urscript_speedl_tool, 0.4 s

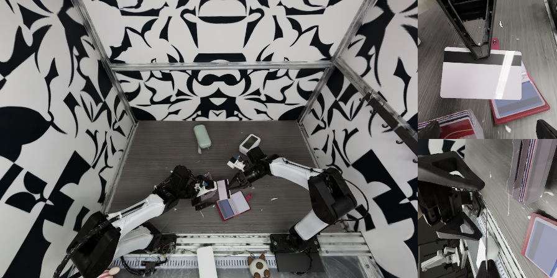R 94 760 327, -84 45 -31, 39 89 24, 0. L 10 778 308, 82 54 19, 15 12 -98, 90. Camera 896, 0 78 62, 100 0 0

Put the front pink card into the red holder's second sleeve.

speedl(in_tool([-0.002, 0.000, 0.000, 0.00, 0.01, -0.01]), a=5) # right
rq_move(255) # right
speedl(in_tool([0.000, 0.000, -0.001, 0.00, 0.00, 0.00]), a=5) # left
rq_move(0) # left
